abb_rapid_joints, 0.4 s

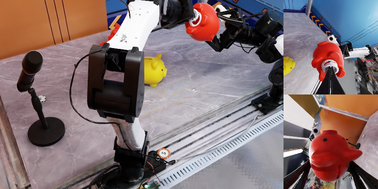R joints 26 55 6 75 -41 90, 176 -93 270, 31 89 33, 40 20 -89, 93. L joints -46 69 73 -33 32 -24, 187 -14 325, 15 -89 -42, -71 -40 58, 1. Camera -416 520 712, 64 -39 -66, -52 -86 0
T_ROB_R: MoveAbsJ [26.3,55.0,5.8,74.9,-41.4,90.1], vmax, fine, tool0;
T_ROB_R: g_MoveTo 93.4;
T_ROB_L: MoveAbsJ [-46.1,69.4,73.2,-33.3,32.5,-23.9], vmax, fine, tool0;
T_ROB_L: g_MoveTo 0.9;

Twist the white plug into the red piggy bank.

T_ROB_R: g_MoveTo 53.1;
T_ROB_L: MoveAbsJ [-46.5,69.8,71.7,-32.0,31.9,-24.3], vmax, fine, tool0;
T_ROB_L: g_MoveTo 0.0;
